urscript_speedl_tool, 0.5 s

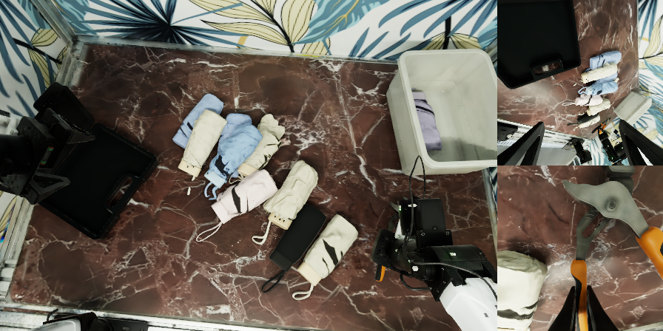R 300 709 50, 7 98 16, 93 0 -38, 14. L -296 511 188, 36 89 28, 55 -45 71, 92. Camera 764, 0 95 32, 100 0 0

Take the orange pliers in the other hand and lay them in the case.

speedl(in_tool([0.019, -0.073, -0.086, 0.46, -0.08, 0.02]), a=5) # right
rq_move(255) # right
speedl(in_tool([-0.063, 0.054, 0.058, -0.46, -0.25, 0.17]), a=5) # left
rq_move(6) # left
